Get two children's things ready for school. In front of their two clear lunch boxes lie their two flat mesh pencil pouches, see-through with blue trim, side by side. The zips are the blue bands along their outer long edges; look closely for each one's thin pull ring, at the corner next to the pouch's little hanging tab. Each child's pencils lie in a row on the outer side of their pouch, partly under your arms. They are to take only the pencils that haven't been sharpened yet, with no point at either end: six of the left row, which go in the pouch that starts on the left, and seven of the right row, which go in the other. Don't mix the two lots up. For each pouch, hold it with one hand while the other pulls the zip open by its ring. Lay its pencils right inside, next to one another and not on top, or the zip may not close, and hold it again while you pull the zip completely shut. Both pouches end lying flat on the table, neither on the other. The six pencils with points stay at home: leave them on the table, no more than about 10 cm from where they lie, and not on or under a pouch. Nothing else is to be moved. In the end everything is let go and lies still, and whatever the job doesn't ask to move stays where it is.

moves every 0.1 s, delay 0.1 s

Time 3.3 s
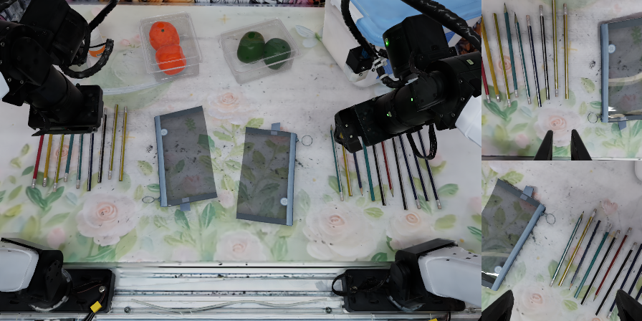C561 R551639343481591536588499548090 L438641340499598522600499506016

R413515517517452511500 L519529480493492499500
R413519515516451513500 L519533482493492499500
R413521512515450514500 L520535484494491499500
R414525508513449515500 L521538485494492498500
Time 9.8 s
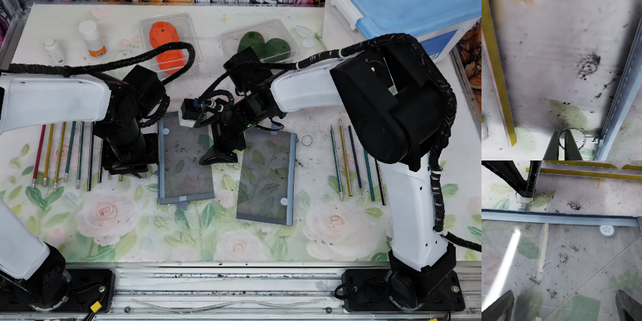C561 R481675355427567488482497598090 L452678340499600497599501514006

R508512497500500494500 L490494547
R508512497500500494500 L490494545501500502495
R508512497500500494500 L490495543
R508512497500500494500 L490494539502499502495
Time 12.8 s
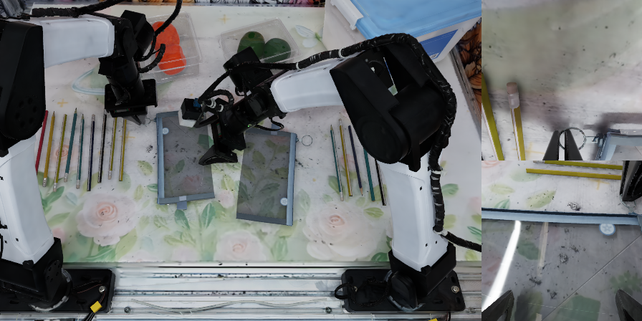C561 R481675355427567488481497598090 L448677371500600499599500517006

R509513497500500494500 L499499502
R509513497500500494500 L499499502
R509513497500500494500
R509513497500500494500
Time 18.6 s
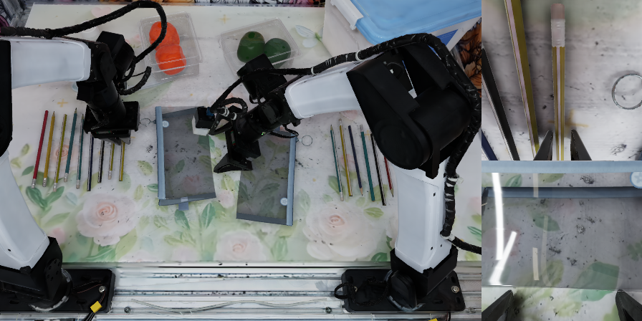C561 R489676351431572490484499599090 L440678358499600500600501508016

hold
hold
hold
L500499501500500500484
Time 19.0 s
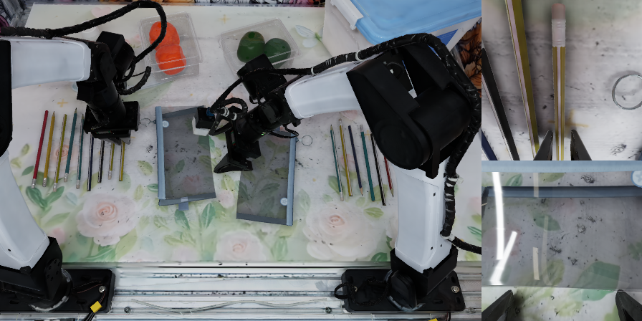C561 R489676351431572490484499599090 L440678358499600500600501508016

L500499501500500500484
L500499501500501500494
L500499501500501500495
L500499502501501500495
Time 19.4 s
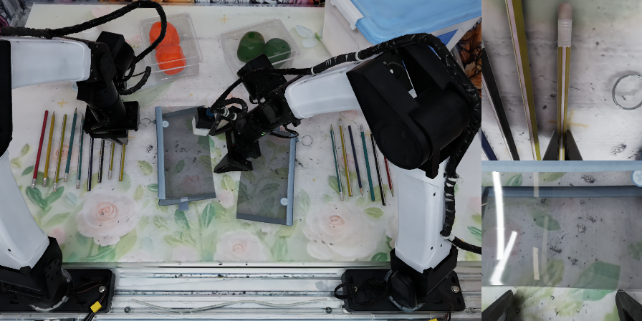C561 R489676351431572490484499599090 L440678358499600500600501508006

L499491498499500500495
L498483494497501501495
L503476496498501498495
L507469501500502496495
L517469504505502484495
L524473504508502472495
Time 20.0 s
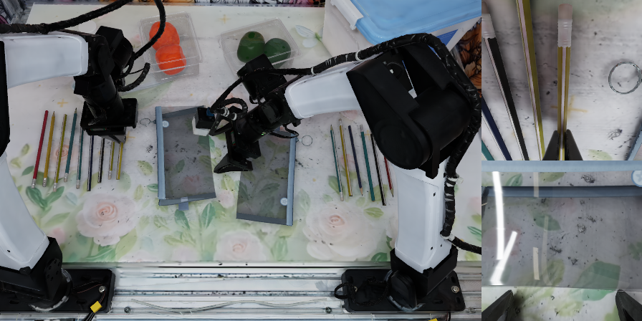C561 R489676351431572490484499599090 L440674357499600498600501508006

L528477497509502461495
L529480491509502455495
L530482490510503452495
L532480492512504451495
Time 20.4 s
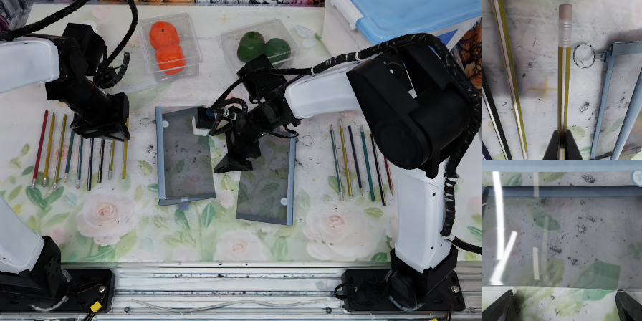C561 R489676351431572490484499599090 L444669354530595504595469511006

L530482492513503452495
L527483491514502453495
L521488493512501460495
L516491497511499467495
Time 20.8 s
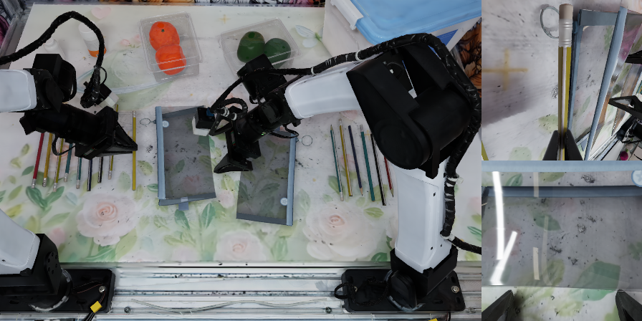C561 R489676351431572490484499599090 L450669348566575510574434512006

L519497504508500479495
L523505506505500488495
L523505503502501493495
L521503499501503494495
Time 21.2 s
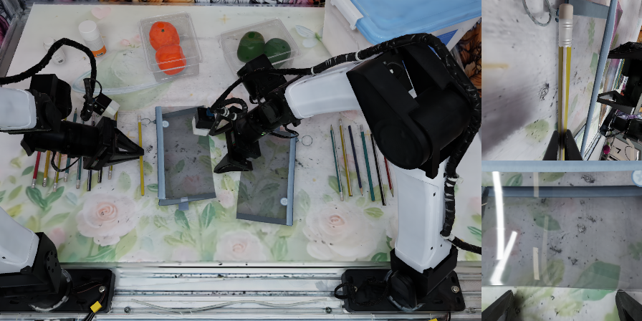C561 R489676351431572490484499599090 L454671347577563514562422510006

L513500499500502494495
L508499499500501494495
L506497499500501495495
L506496499500501495495
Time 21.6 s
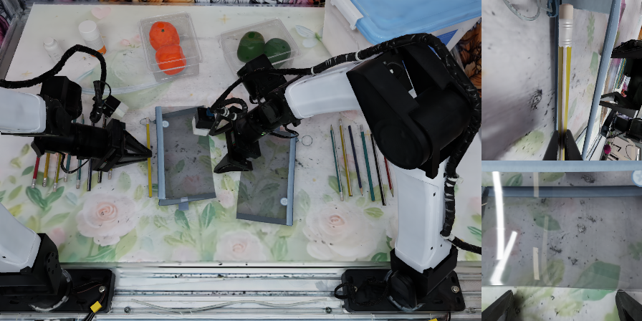C561 R489676351431572490484499599090 L456672347577562513561422510006

L506496499500501495495
L506496499500501495495
L505497498501501495495
L504498498500501497495
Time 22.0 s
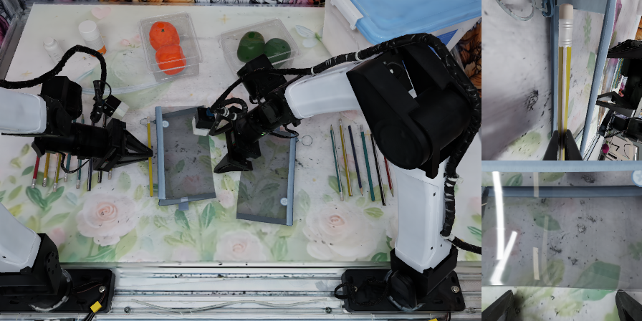C561 R489676351431572490484499599090 L457672347579560514560420509006

L502499498
hold
hold
hold
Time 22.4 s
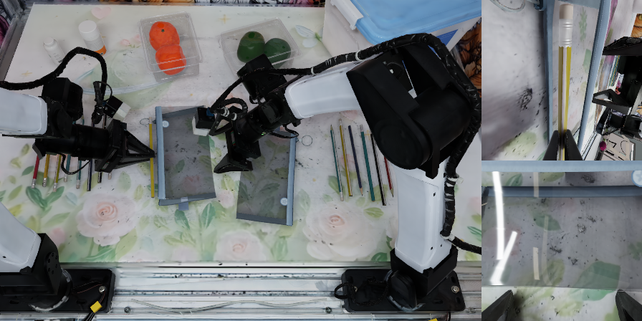C561 R489676351431572490484499599090 L458671346580558513558419509006

hold
L498501504501499500495
L497502507503498501495
L499502508503498501495
L501502507503498501495
L505505506
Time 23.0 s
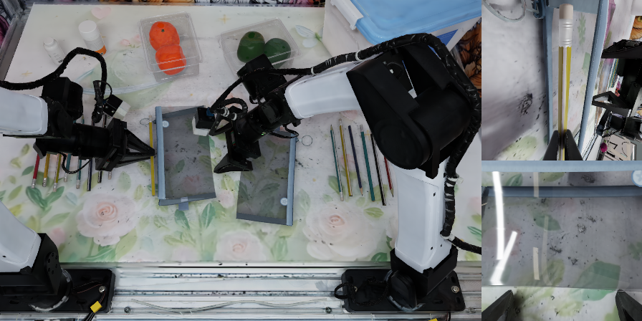C561 R489676351431572490484499599090 L458672348580558515558419508006

L509508505
L511511505
L509513505501499501495
L504512505
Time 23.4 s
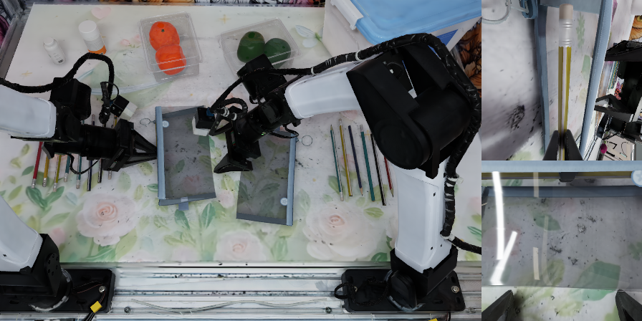C561 R489676351431572490484499599090 L461673348581557514557418508006

L501510505501499502495
L501506505
L502504505501498502495
L504503505501498502495
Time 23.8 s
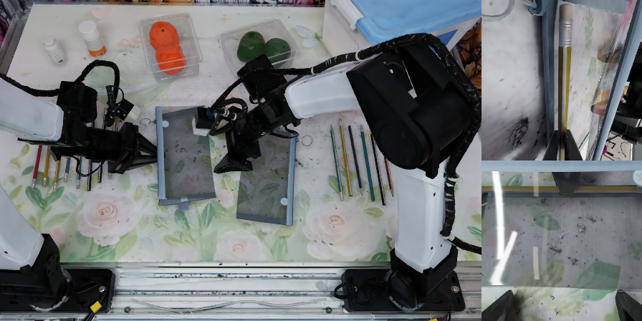C561 R489676351431572490484499599090 L463676348581557513556418508006

L506503504501498502495
L503505500500499503495
L500507498499499504495
L493505498498499507495
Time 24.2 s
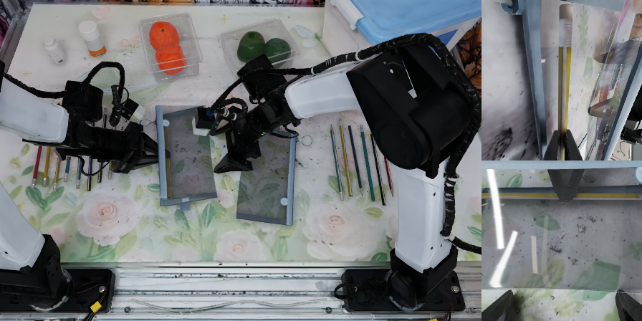C561 R489676351431572490484499599090 L465676348582556513556417508006

L489504498498498509495
L491502501500499509495
L494498505502499508495
L495498506503499507495
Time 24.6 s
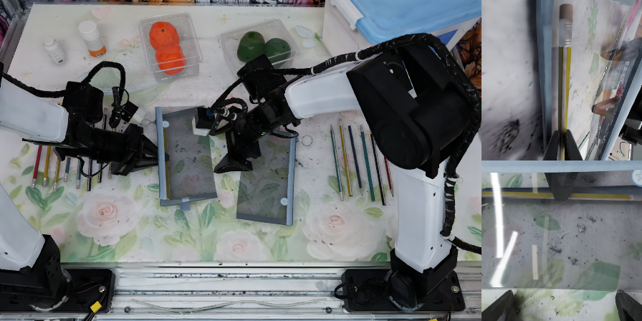C561 R489676351431572490484499599090 L465676347580559511558419511006

L495499506504499506495
L495499506504499506495
L495498506504499505495
L495498506504499505495
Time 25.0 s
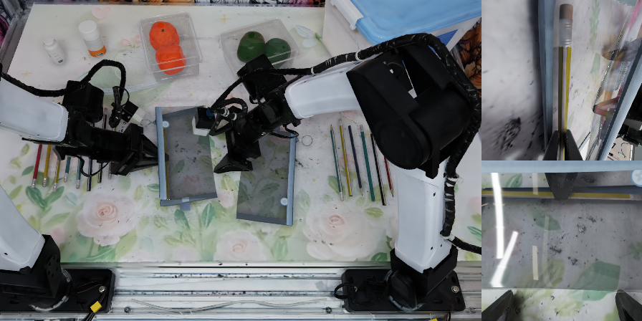C561 R489676351431572490484499599090 L464676347579560511559420511006

L495499506504499505495
L496499506503499504495
L498498505502500503495
L499498503
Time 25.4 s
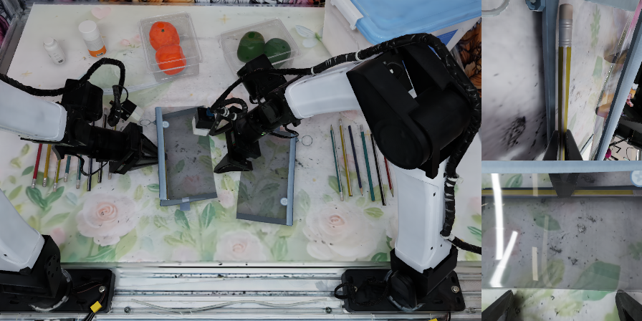C561 R489676351431572490484499599090 L463676348577563513562422510006

L500498503
hold
hold
hold
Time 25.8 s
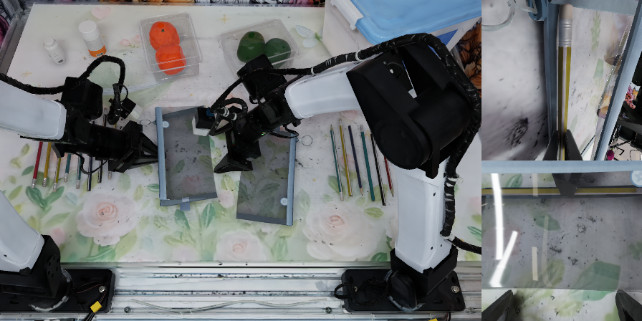C561 R489676351431572490484499599090 L463676348576564514563423510006

L501500499500499500514
L500502497499498501505
L497502493497499503500
L492506489496500506500
L484501482494501507500
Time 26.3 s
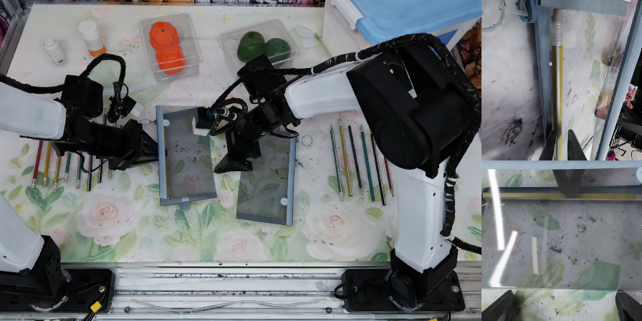C561 R489676351431572490484499599090 L463676349575565514564424509011

L476496479493501507500
L465490480493500511500
L457488483492499515500
L456491494492500526500
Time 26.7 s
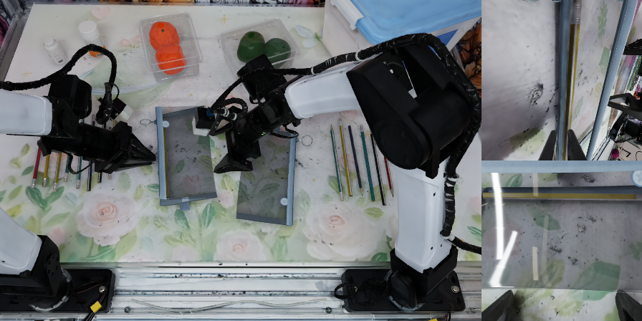C561 R489676351431572490484499599090 L456673345569571512570430511011

L457496502490502536500
L457501510490503542500
L456504513489503546500
L456512513488502546500
